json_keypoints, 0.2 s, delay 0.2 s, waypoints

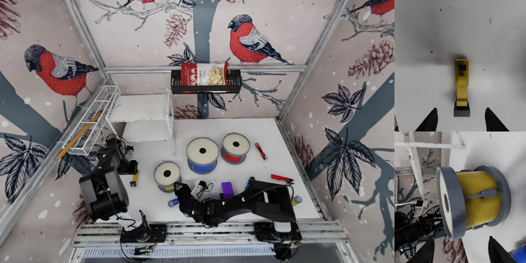R 173 154 106, 74 56 -37, -30 -22 -93, 60. L 276 416 81, 14 0 -99, 0 -100 0, 52. Camera -124 59 879, 65 -1 -76, -1 -100 0
{"right": {"points": [84.6, 86.4, 150.8, 185.1, 162.8, 143.2, 161.1, 145.4, 69.1]}, "left": {"points": [259.4, 416.4, 200.3, 276.1, 380.1, 81.6, 276.1, 451.9, 81.4]}}

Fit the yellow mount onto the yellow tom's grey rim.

{"right": {"points": [85.1, 85.9, 150.5, 185.3, 163.0, 143.5, 161.2, 145.4, 68.6]}, "left": {"points": [264.9, 416.2, 201.7, 275.4, 379.9, 82.3, 274.9, 451.8, 82.0]}}
